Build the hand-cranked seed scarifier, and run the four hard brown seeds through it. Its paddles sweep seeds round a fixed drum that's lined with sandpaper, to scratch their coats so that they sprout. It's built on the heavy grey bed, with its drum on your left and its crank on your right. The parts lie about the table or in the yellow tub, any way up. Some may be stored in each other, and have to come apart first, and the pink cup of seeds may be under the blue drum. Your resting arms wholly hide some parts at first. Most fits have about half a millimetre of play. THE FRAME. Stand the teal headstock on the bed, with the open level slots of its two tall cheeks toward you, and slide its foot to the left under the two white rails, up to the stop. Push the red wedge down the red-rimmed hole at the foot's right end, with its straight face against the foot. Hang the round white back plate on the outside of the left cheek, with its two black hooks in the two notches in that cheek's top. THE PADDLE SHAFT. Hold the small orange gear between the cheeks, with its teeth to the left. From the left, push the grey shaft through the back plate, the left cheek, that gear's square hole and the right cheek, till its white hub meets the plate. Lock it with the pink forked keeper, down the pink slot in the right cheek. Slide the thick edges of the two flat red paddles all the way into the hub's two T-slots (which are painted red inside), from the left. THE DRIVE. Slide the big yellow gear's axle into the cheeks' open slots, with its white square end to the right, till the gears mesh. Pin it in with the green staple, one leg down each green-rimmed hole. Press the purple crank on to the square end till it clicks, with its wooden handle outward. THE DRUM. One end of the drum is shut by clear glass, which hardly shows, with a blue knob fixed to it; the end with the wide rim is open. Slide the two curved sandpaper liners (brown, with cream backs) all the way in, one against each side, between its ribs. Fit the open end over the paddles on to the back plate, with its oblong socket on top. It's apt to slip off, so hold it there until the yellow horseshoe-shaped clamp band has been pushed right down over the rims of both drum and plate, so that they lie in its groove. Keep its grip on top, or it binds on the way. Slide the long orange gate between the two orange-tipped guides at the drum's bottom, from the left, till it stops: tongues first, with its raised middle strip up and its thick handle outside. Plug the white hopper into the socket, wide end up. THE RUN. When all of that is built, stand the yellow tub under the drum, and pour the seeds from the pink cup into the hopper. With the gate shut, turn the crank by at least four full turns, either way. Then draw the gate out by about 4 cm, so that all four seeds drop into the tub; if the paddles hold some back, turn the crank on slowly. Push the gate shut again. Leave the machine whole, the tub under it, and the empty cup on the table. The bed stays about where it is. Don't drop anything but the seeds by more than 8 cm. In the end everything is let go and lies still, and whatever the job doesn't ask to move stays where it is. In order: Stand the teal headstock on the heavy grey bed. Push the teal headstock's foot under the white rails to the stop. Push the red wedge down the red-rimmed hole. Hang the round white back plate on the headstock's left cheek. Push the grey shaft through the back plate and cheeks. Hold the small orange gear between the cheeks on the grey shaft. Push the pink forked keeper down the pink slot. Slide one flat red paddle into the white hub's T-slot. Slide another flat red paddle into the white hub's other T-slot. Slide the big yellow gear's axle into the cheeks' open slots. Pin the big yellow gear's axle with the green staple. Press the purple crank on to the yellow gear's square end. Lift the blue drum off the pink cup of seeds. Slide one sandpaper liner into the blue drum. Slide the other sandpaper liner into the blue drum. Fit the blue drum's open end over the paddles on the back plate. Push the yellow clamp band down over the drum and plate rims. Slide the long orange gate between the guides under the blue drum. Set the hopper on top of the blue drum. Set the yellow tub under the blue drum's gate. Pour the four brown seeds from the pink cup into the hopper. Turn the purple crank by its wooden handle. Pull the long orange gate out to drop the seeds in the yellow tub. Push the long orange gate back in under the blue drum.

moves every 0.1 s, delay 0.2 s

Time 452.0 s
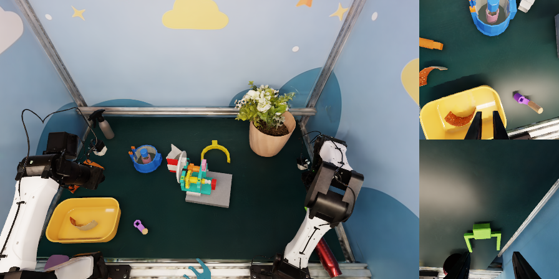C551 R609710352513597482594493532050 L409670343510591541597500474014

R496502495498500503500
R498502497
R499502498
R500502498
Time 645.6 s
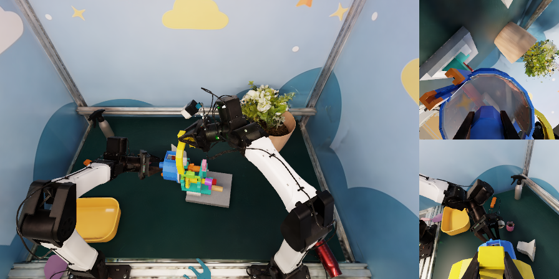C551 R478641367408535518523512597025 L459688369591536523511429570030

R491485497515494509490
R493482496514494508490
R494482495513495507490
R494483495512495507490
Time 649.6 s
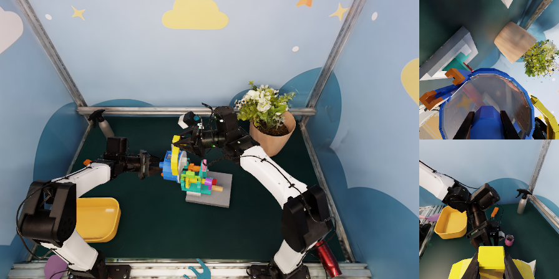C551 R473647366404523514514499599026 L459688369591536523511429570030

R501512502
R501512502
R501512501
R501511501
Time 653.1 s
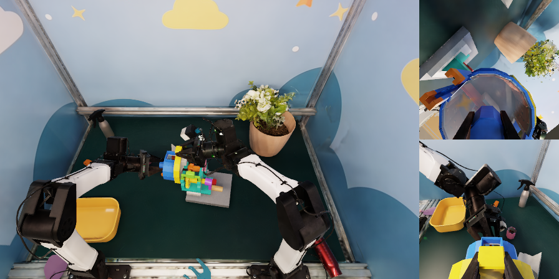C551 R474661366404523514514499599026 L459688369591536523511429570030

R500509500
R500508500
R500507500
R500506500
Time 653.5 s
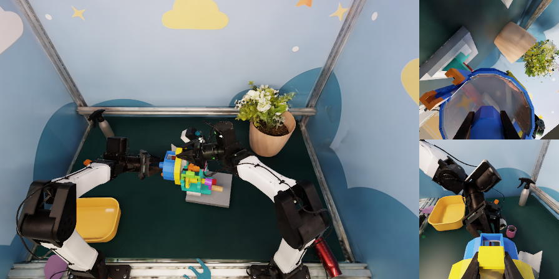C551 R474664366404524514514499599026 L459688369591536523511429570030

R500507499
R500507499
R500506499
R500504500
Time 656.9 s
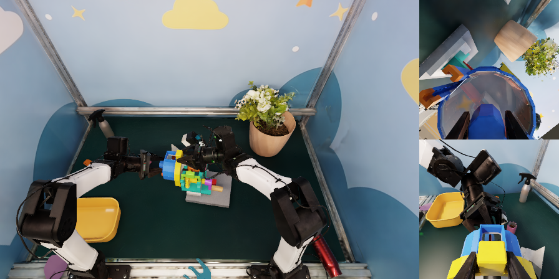C551 R474669367404524514515499599036 L460687369591535522511429569041

R500502500499501499500 L498501502
R500499500500500500500 L498501501
R500496501501500500500 L498501501
R500496501 L498501501
R499497500 L498501501
R499497500 L498502501
R499497501 L498501501
R500496501 L498501501
R500496501 L498501501
R500497501 L499501501
R499497500 L499501501
R500497501 L498501501
R500497501 L499501501
R500497501
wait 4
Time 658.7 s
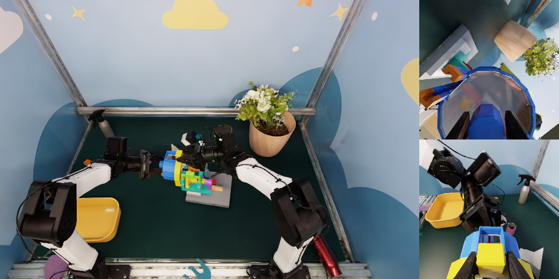C551 R474668367404524514515498599036 L460687369591535522511429569041

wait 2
R508497499 L491498499
R516495498 L483495498
R515495498 L485495497
R518492494 L483493495
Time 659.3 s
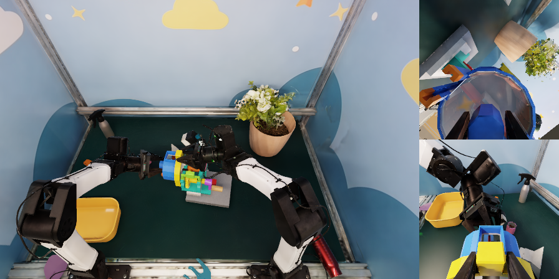C551 R474669367404525515515499599036 L459687369591536522511429570041

R517492490 L485494492
R518493489 L485494491
R517495488 L486494492500501499500
R512499489 L492496492
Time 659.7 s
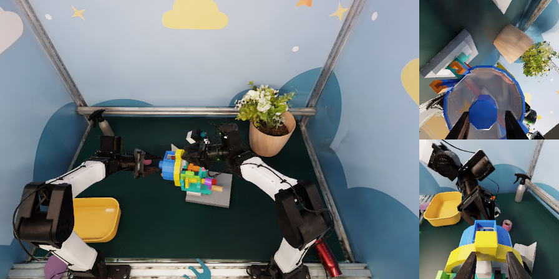C551 R479666368405524517517498599036 L454686369590537524511429570041

R510501489499497501500 L494496492
R510501488499497501500 L494496493
R511499488 L491496494
R512496489 L490494495
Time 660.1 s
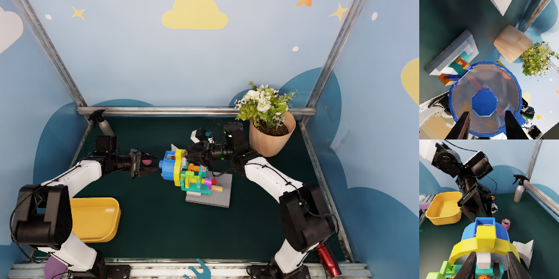C551 R482665368404524517517497599036 L451685368590538524511430570041

R511496489 L492494494
R508498489 L495495494500502498500
R505501489 L498497494500502498500
R504502490 L499497495500502498500
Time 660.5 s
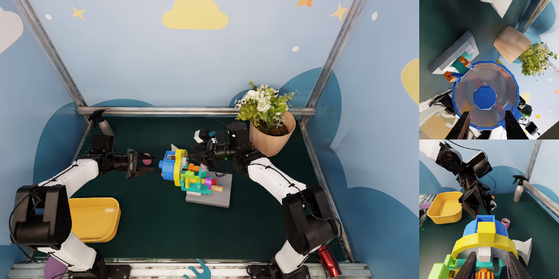C551 R485664367404524517517497599036 L448684368589538524511430570041

R504502491 L499497496
R503501491 L499497497
R503501491 L499497498
R503500493 L500498498
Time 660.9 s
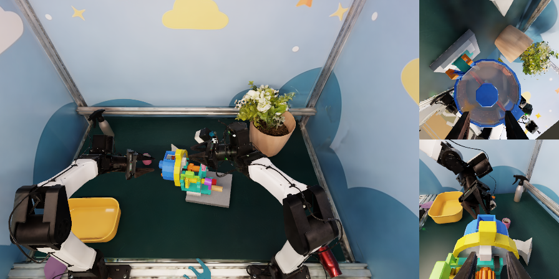C551 R485664367404524517516497599036 L448684367590538523511430571041

R502499495
R501500498
hold
hold
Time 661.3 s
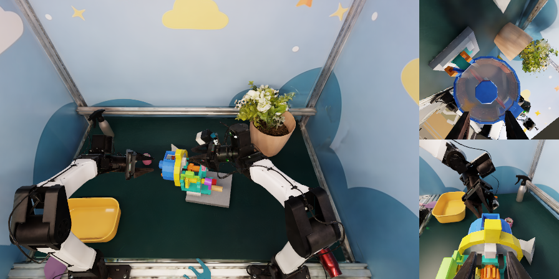C551 R486664365404523515515498599036 L448683366590536522511429570041

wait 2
L494504502500498505500
L488507504500496509500
L479512507500493516500
L472516509501491522500
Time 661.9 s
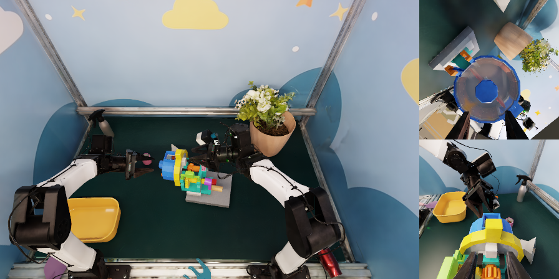C551 R486664365404523514514498599036 L447683366590537523511430570041

L468520508501490526500
L466523508500490528500
L464524508500490529500
L463525509499489530500
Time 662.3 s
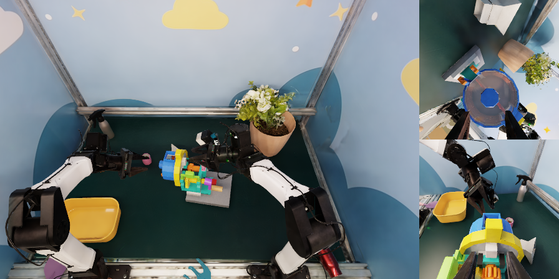C551 R486664365404523514514498599036 L442685368583548529516430570041

L463524508499490530500
L463523508500490530500
L462522509500490531500
L461521509500490531500
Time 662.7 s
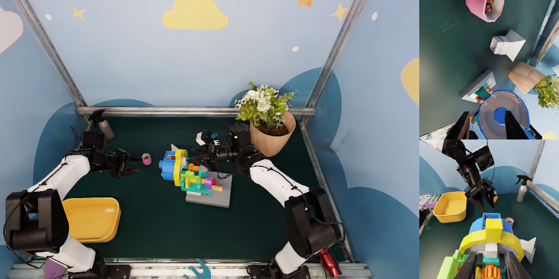C551 R486664365404523514514498599036 L433691370566567535527436571041

L460520510499490531500
L460519510499491532500
L459519510499491532500
L460521509498491532500
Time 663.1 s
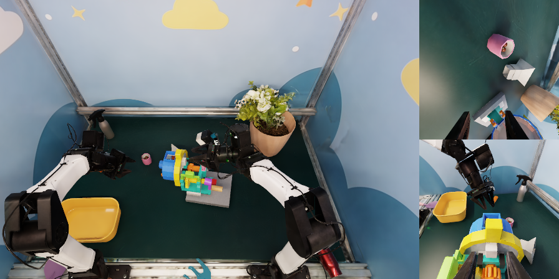C551 R486664365404523514514498599036 L423696372543581540536444574041

L460523509498491532500
L460524510497491532500
L459524511497492532500
L459524511497491532500
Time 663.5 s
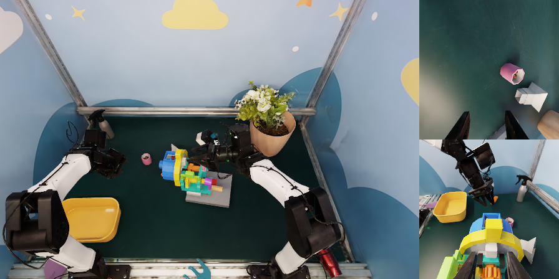C551 R486664365404523514514498599036 L412700374515589543545456578041

L458521512498492533500
L458519512498492533500
L458518512498492533500
L460517510498492532500
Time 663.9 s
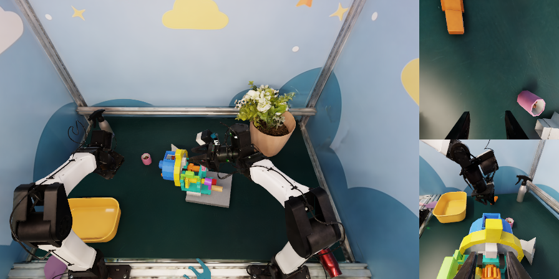C551 R486664365404523514514498599036 L403706377489591540549470582041

L468513509498493526500
L472510507498494523500
L475509506498494521500
L477508506499495520500
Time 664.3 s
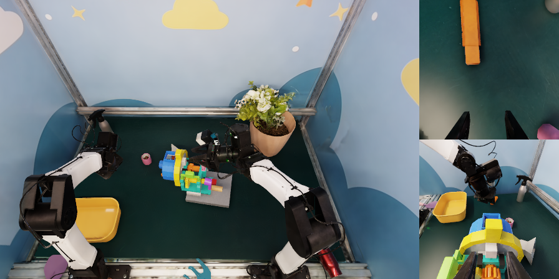C551 R486664365404523514514498599036 L395710379468587537550482585041

L480507506499496518500
L484505505499496516500
L485506504498496515500
L486507503498496514500
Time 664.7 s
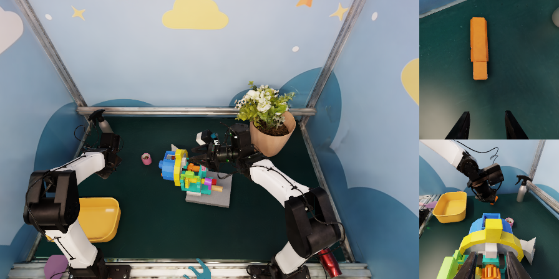C551 R486664365404523514514498599036 L389712380454582535549490587041

L485507503498497514500
L486506503498497514500
L489506502498497512500
L492505501498497510500
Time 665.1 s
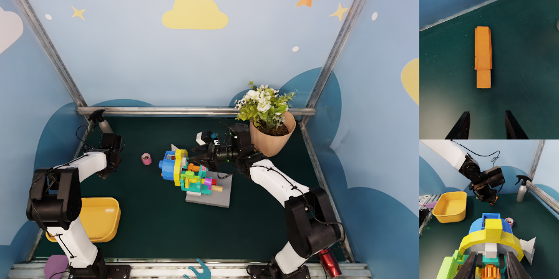C551 R486664365404523515515498599036 L386713381448579533548494588041

L494504501499498508500
L495503502499498507500
L495504501499499507500
L496503500499499506500
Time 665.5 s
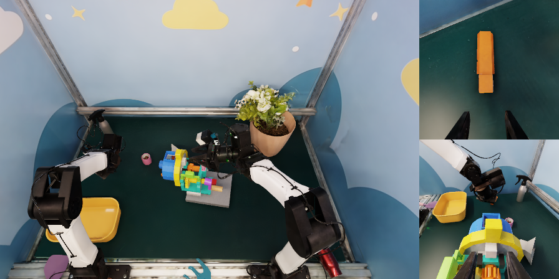C551 R486664365404523515515498599036 L385714381445577532547496588041

L496502500499499505500
L497500499499499503500
L498501499
hold
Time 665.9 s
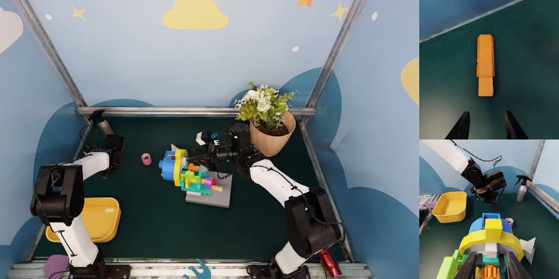C551 R486664365404523515515498599036 L384714382441574532546499589041

hold
hold
hold
hold
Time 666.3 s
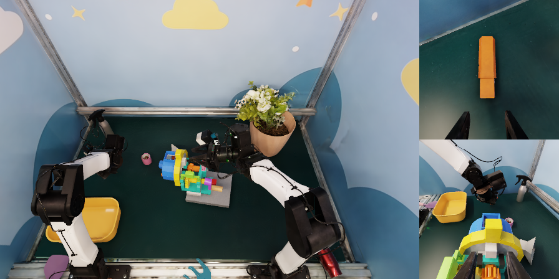C551 R486664365404523515515498599036 L384714382440573531546500589041

L501501498
L501502498
L501501499
L501501499
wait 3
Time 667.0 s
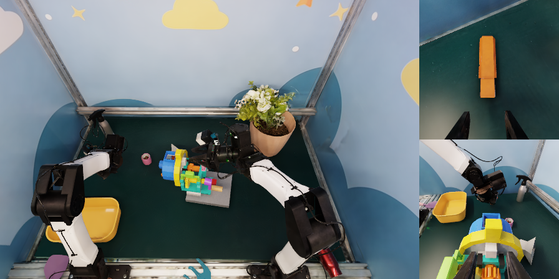C551 R486664365404523515515498599036 L384714381440574531546501589041

L494507503
L488513505500499499500
L489513506
L487512507
L488509508503500499500
L488508510504500499500
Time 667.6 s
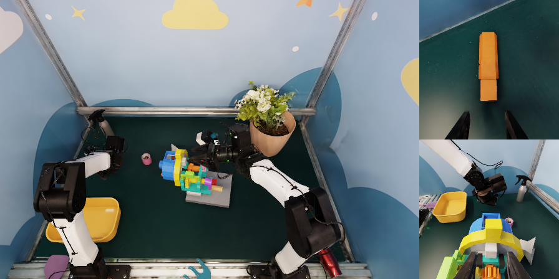C551 R486664365404523515515498599036 L382718381440574529546503589041

L489508508503500499500
L492507506
L492506505
L492506505
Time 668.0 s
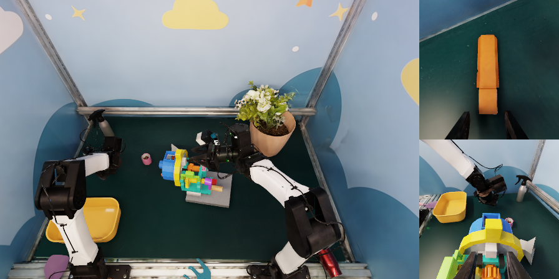C551 R486664365404523515515498599036 L380721383440574530546502589041

L491507505
L491507505
L493505505
L494503504
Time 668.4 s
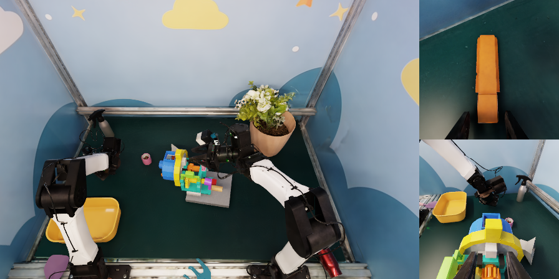C551 R486664365404523515515498599036 L378722384440574530546502589041

L495501504
L495500503
L496500503
L496500502
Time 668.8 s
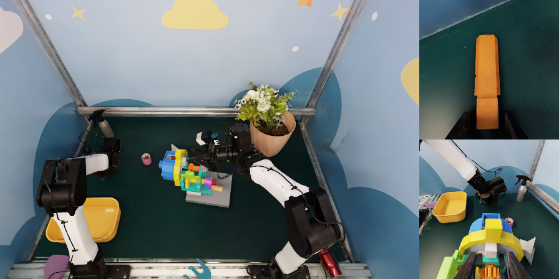C551 R486664365404523515515498599036 L378723384440574530546502589041

L497500502
L498501501
hold
hold
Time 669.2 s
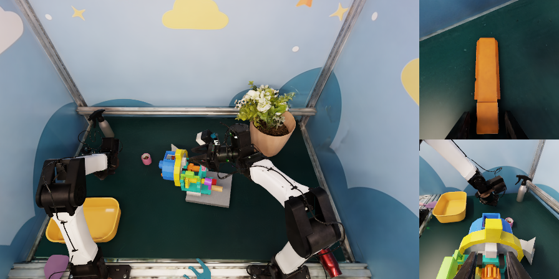C551 R486664365404523515515498599036 L377723385440574531546500589041

hold
hold
hold
L500501499499500500460
L500501499499500500460
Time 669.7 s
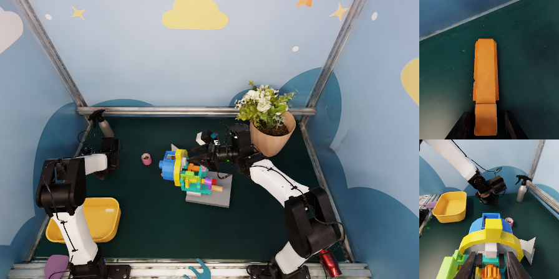C551 R486664365404523515515498599036 L377723385441574531546499589041

L500501499499500500479
L500500499500500500479
L500501499500500500479
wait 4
L500489499
L500478499
L503471499495505499490
L506463500492510499490
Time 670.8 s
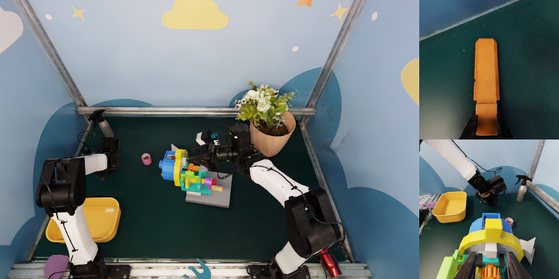C551 R486664365404523515515498599036 L377723385441574531546500589021

L509462500489515498490
L511462500488518498490
L512466498487520497490
L513468497486521497490
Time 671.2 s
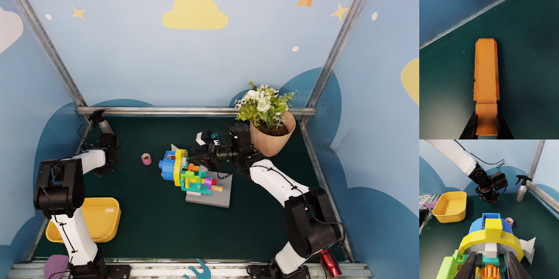C551 R486664365404523515515498599036 L378719385444578528554508584021

L514469496486522496490
L514467497487523496490
L514466497488523496490
L514465496489523496490
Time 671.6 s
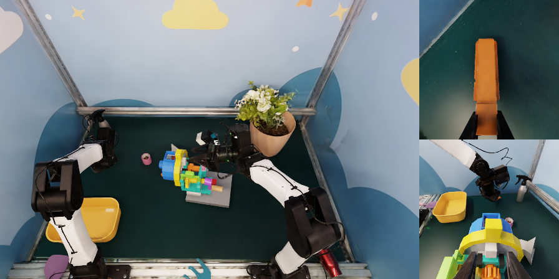C551 R486664365404523515515498599036 L381715384452584526568517572021

L514465496489524495490
L515465495489524495490
L515465495490524494490
L516466495491524494490
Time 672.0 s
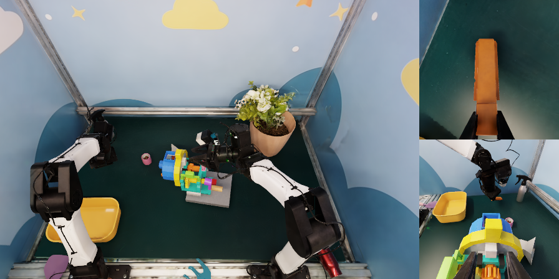C551 R486664365404523515515498599036 L385709383462590522584523549021

L516468493491525493490
L516469493491525493490
L516470493491525493490
L517471492491525492490
